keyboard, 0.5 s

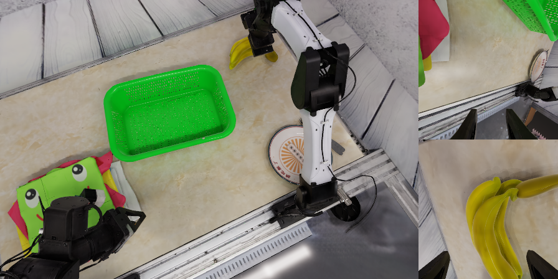R 143 710 650, -11 92 37, 32 39 -86, 87. L -176 661 60, 48 78 40, 60 -63 50, 33. Camera 809, 0 93 38, 100 0 0

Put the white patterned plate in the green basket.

R> a1 L> x1
